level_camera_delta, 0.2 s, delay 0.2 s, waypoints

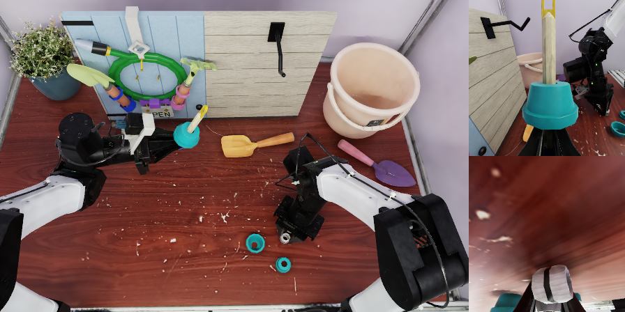R 173 844 206, -18 94 -29, 83 -1 -56, 22. L -77 640 348, 98 1 21, 21 9 -97, 11. Camera 861, 5 90 44, 100 -5 0

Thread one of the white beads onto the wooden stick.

R499454500501499500478 L535534486506513502489
